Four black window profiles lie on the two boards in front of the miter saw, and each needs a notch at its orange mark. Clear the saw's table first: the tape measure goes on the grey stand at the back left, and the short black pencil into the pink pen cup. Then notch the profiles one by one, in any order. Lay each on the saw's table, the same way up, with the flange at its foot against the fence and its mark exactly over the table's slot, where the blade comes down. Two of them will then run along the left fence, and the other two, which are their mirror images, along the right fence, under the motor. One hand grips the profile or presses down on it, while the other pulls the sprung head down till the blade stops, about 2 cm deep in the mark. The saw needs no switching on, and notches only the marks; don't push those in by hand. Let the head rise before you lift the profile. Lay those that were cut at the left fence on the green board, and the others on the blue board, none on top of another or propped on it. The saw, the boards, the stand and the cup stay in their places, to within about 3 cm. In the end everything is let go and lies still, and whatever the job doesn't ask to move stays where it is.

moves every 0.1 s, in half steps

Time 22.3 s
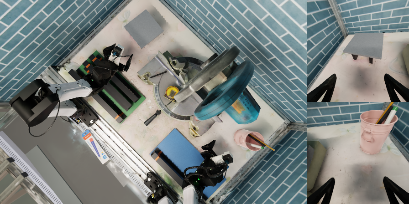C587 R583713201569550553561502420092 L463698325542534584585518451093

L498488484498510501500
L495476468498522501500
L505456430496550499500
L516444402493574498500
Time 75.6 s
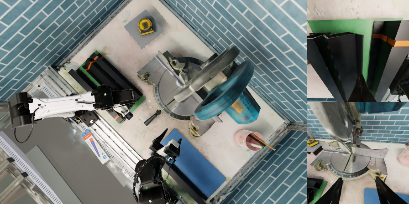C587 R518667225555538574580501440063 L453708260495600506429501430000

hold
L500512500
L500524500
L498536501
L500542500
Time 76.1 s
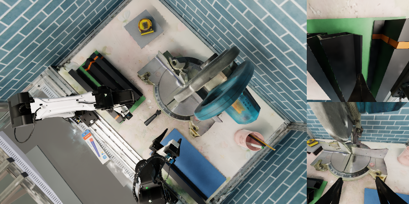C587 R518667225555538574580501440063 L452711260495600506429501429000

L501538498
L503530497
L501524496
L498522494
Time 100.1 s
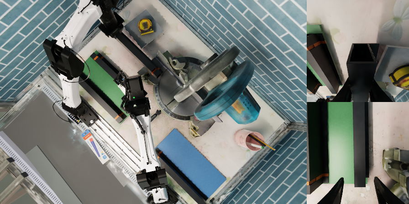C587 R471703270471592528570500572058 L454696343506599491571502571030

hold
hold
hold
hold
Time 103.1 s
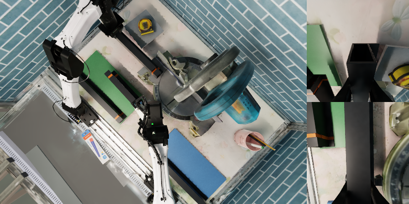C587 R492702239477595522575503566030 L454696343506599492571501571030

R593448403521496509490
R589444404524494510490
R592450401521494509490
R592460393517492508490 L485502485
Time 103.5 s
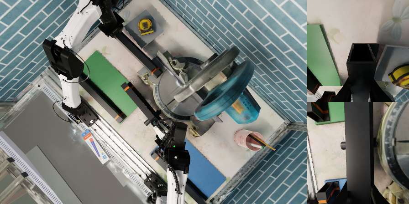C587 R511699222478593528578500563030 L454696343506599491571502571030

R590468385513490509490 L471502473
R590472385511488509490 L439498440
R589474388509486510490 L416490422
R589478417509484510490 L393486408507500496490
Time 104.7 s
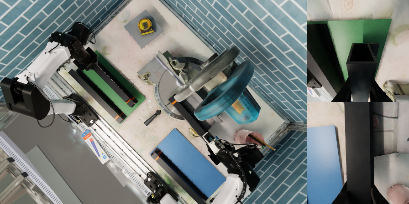C587 R569701210480593530577496564030 L422708308507599490571502570030

R532490524506498513490 L498556523
R500498506504498513490 L497544520
R487504498501498510490 L496540514501498504490
R486500494501500510524 L492540509
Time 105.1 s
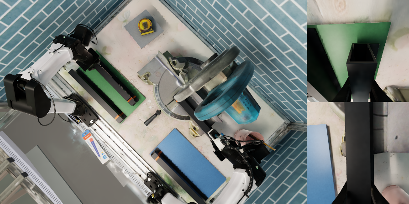C587 R573703213479593531576496565031 L423713310507600494571499570030

R485500492498500509524 L491540507
R487498489498500509522 L493532504497498505535
R484498488497500511500 L493524504497498505535
R484480486497500511500 L492518502497498505530
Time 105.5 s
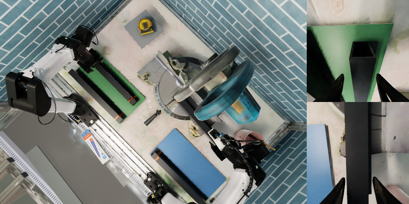C587 R573703213479593531576495565053 L423715310507600494571499570064

R484460486497500511500 L492518502497498505500
R486428487499500511500 L490498501495498505500
R488406487498500509500 L490476501495498505500
R485422483497536518500 L499424496501504504500
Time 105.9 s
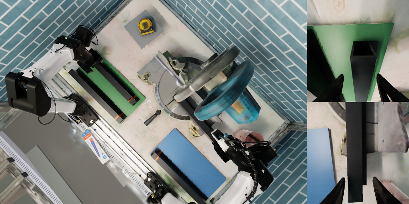C587 R574693214480592533577494564053 L423713310507600494571500570064

R481450476493574527500 L509378495509510502500
R479472471491612536500 L543370475534538496500
R489470474493634533500 L575388450553564495500
R499462484496648528500 L592418430565582496500
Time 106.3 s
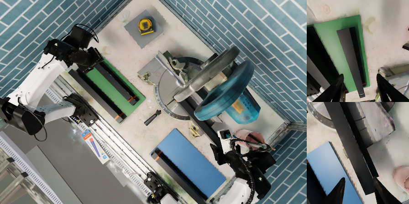C587 R570691210484592536597509521053 L433693305515598513584481550064

R509464489497654526500 L595436438572584498500
R516472489493658527500 L596442456580582496500
R520478488491662527500 L605436468587580492500
R519484493488660530500 L612432468592580488500
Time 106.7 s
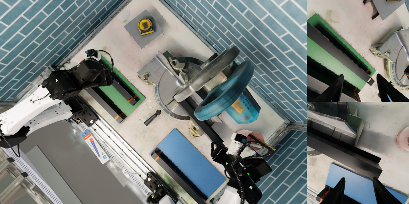C587 R570689209498593537584521450053 L450684289534588535594467493064

R515490494486660533500 L617426467595578483500
R515496494483660536500 L622422461596578481500
R515498494480660539500 L627418456597576477500
R515502496478660541500 L629412451597576475500
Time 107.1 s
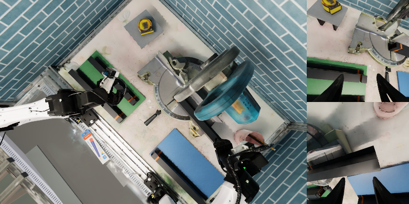C587 R572689212504596527523526406053 L467677275561567543573474436064

R509510493476658546500 L630408446596576471500
R501514487474654549500 L609412461581560471500
R496512487472650547500 L588422473565544473500
R493506483475622538500 L558438492543524477500
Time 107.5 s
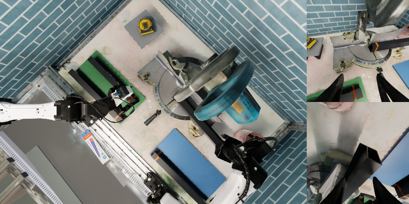C587 R575693215496598517451513414053 L481670266580547537544495410064

R491502482478598531500 L538452502528510482500
R488496479483562519500 L524466506515502487500
R490492480489538512500 L518476505509500489500
R491492482491520507500 L516480506507498490500
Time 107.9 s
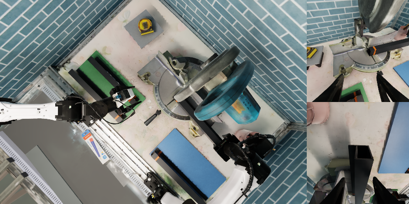C587 R575694214492599513427503432053 L483667266583542537541500409064

R494492485493512504500 L516480506506498490500
R494492485495506504500 L512484505504498493500
R494490485495504504500 L507488504503498495500
R497492488 L503488503
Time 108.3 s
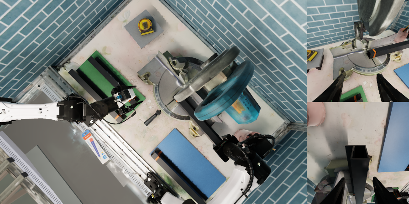C587 R574693214490599512424501434053 L485665266584539538541501409064

R498492492 L503492503
R500496494 L501496502
R501498496
hold
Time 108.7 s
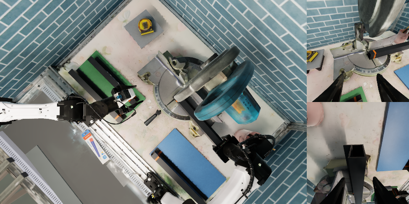C587 R573693213489599511424499435053 L485665266584538538541501409064

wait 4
R500512506
R495524512
R491542519
R486558523500502500500
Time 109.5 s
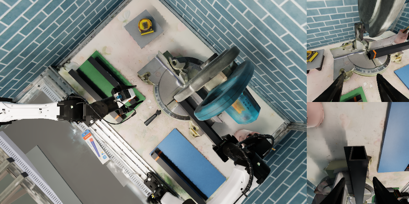C587 R573695213490599511424500435053 L485665266584538538541501409064

R487558520
R491550519
R498534513501502498460
R497524511500500500460
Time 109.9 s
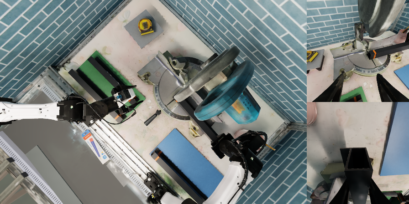C587 R572700215491599511423500436032 L485665266584538538541501409064

R496518509500500500465
R494516508500500500470
R494516508500500500470
R494518508500500500470
R496502509501500502490
R499488511501500504490
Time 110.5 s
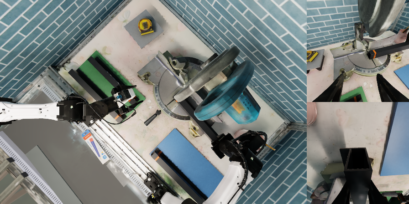C587 R572700215491599511423500436030 L485665266584538538541501409064

R510484522503498503490
R522480533
R516480527
R504482515
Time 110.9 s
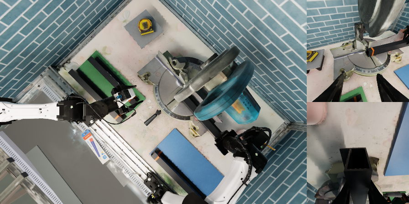C587 R576700219492599511423501436030 L485665266584538538541501409064

R493484504502498506490
R490486503502498506490
R491486505504498505490
R491486505505498505490
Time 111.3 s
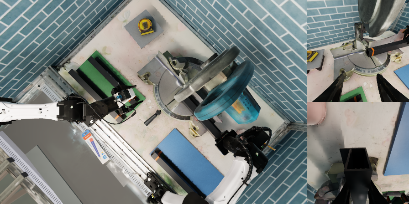C587 R576700218491599510423500436030 L485665266584538538541501409064

R493486506505498503490
R494488508505498503490
R496490507505498503490
R496494507
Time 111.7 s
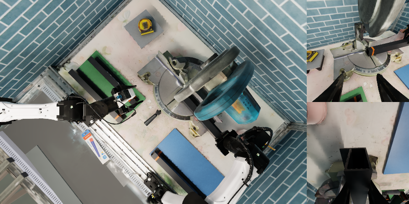C587 R576698219490599511423500436030 L485665266584538538541501409064

R495498505
R497500503
hold
hold
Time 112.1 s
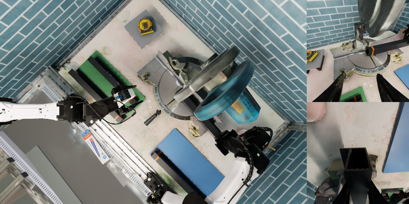C587 R575698219489599512424499435030 L485665266584538538541501409064

hold
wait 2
R505504509 L512486492501496498500
R509508516499500498490 L525472485503494495500
R510510520497502497490 L546446472506490490500
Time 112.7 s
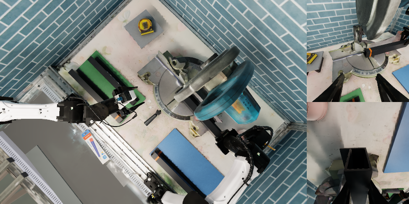C587 R576698221489599512424500435030 L487661264585536538540501408064

R509514518 L562432468507482488500
R508514512497504497490 L575412464508476485500
R509512508497506497490 L581400464509470481500
R509508504497508497490 L582394468511468480500
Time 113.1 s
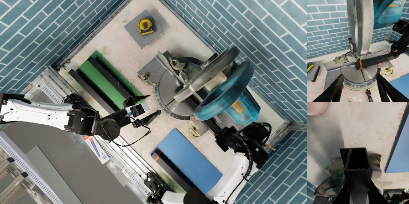C587 R576699223489599512425500434030 L501646254586528543544502410064

R509508502497506497490 L581398469511466480500
R511506501496506495490 L579400469512466482500
R511504501496506495490 L578402466512466482500
R511504501496504495490 L572412467513468486500
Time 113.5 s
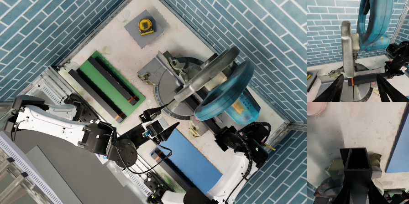C587 R576700223489599512424499435030 L517626245583515554555498416064

R511504501496504495490 L566424469514470490500
R510504499497504497490 L550450479514474498500
R508504498 L539472485513478502500
R504502499 L519500495510484507500
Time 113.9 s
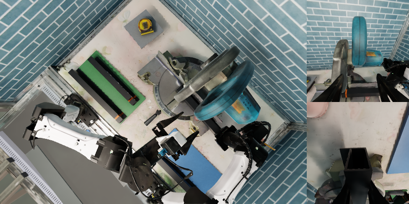C587 R576700223490599511424499435030 L525613241578506562562495422064

R504500499 L510516497509490510500
R504500499 L504528499508492512500
R504500499 L506526498507494510500
L507526496505496511500
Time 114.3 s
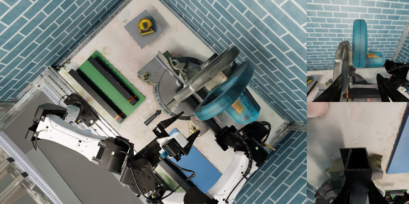C587 R576700223490599511424499435030 L525613241576505564564496424064

L509526493505496511500
L509524493505498509500
L505518496504498505500
L500510500
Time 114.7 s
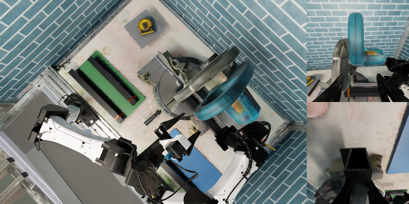C587 R576700223490599511424499435030 L526615240576507565565500424064

L499506502
L500506500
hold
hold
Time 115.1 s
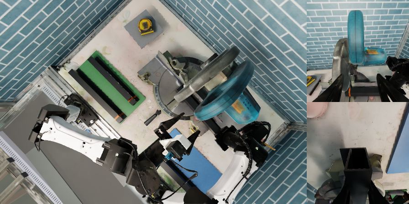C587 R576700223490599511423499436030 L526616241575507566566502425064

hold
hold
L498496501
L498496501
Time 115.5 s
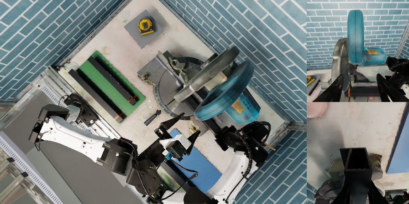C587 R576700223490599510423499436030 L527616241575507566566501425064

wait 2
L506486507498502501500
L515476515499500502500
L529458527497502503500
L543454536495502505500
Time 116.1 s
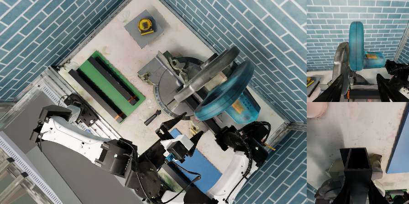C587 R576700223490599510423499436030 L528610242575506566566498425064

L549478542496502509500
L550504538499502513500
L545526527501504516500
L543528519500506515500
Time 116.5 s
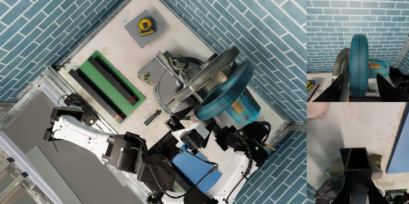C587 R576700223490599510423499436030 L534606248574508567567499426064

L530522512499506511460
L519516509500506506460
L512512505499504504470
L517512493499510502485
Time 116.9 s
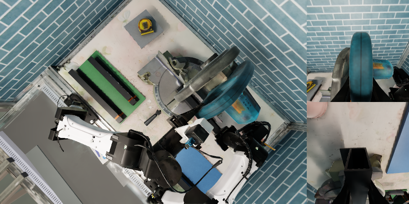C587 R576700223490599510423499436030 L535607251572509569569501427031

L517512493499510502485
L519512493499510502485
L511520487499510502490
L503528480499510502490
L486552466499510502490
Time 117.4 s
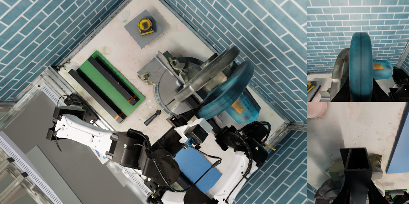C587 R576700223490599510423499436030 L535607250574507567567501426031

L471574456497506503490
L456600446497504503490
L448618440496500507490
L445634437496498507490
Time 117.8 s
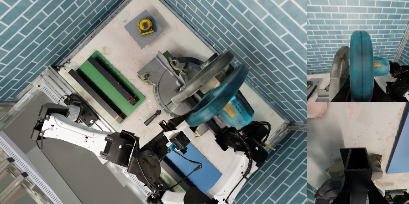C587 R576700223490599510423499436030 L529615245577503564564499423031

L447644438496496509490
L450654441496494509490
L455662444494492510490
L462664453494492510490
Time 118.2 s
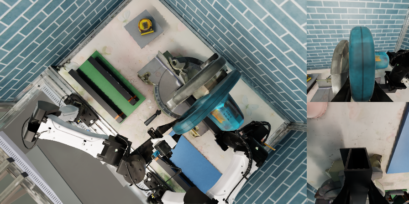C587 R576700223490599510423499436030 L521628238577501563563500423031

L467666457494494510490
L475662463494494510490
L481658468496494507490
L485650477496494507490
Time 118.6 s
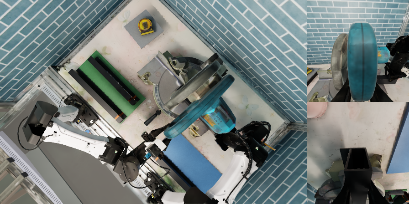C587 R576700223490599510423499436030 L515642233577501564564500423031

L490650480496494507490
L493648483494494510490
L496652487494494510490
L498662486494494510490
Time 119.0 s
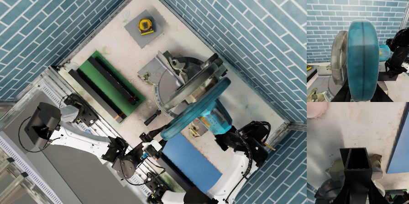C587 R576700223490599510423499436030 L513649232577498564564499423031

L499670488494494510490
L500664492494494510490
L501662496495496512490
L503652497496496514490
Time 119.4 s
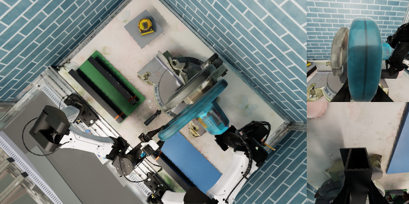C587 R576700223490599510423499436030 L512655231575496566566497425031

L505654495494498514490
L507624496494500516490
L508598498492500517490
L513550502491500519490
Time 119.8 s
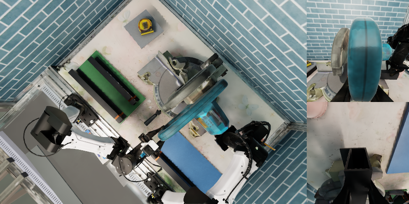C587 R576700223490599510423499436030 L512655231575496566566497425031

L520512505492502523490
L533458514494502523490
L544412523495502518490
L555390532496504516490
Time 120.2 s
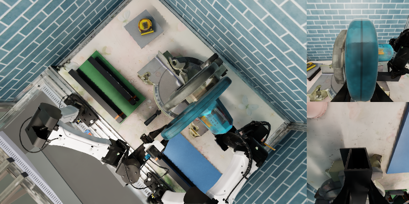C587 R576700223490599510423499436030 L515643233573502568568500427031

L563382538493508512490
L565396540494508510490
L565414538494506510490
L559440531494504510490
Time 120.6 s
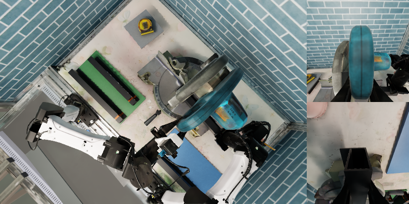C587 R576700223490599510423499436030 L525620242575505566567500425031

L555454532494502510490
L545472527494502510490
L539486520494502510490
L531498514494500510490
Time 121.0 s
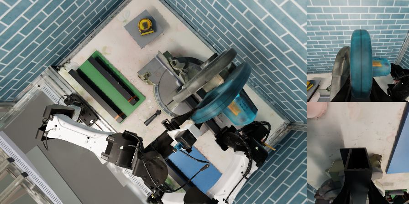C587 R576700223490599510423499436030 L532610248575506566566500425031

L527504509494502510490
L520516503494500510535
L512526497496500509535
L490536480498500507524
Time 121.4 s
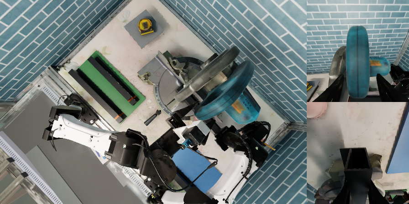C587 R576700223490599510423499436030 L535610249575509565565501424064

L468534468501498502500
L446530457
L430500458498496486500
L440468478496494478500
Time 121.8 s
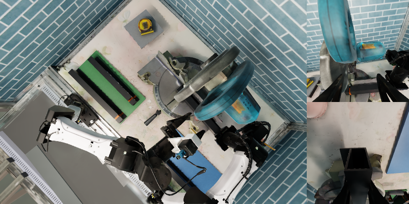C587 R576700223490599510423499436030 L531622239578513561561509421065

L453452503494488479500
L470450519495486481500
L477464521496488487500
L478466519497488488500
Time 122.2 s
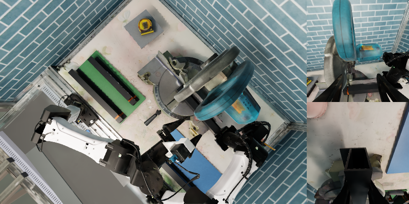C587 R576700223490599510423499436030 L529620238578510562561504421065

L478470519497490490500
L480472516498492492500
L485476513498494494500
L490484509
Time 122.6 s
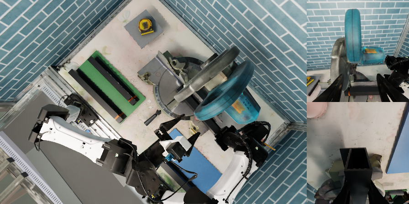C587 R576700223490599510423499436030 L526617240576507565565502424065

L497494503
hold
hold
hold
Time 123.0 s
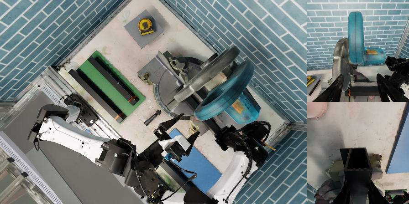C587 R576700223490599510423499436030 L526616240576507565565501424065

L504502499
L504504499
L504506499
L504506499
L504508499
L504506499
R492490488 L489516491501502502494
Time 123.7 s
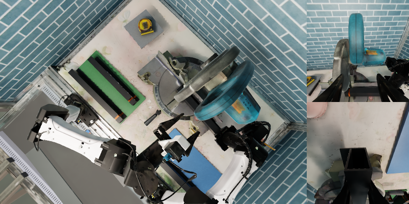C587 R576700223490599510423499436030 L526615240576507565565501424064

R485480475502500501490 L474526482501502502494
R475470447 L434554481495506505500
R467460420503498503490 L397566488491508507500
R471460375503494503490 L370572510482514511500
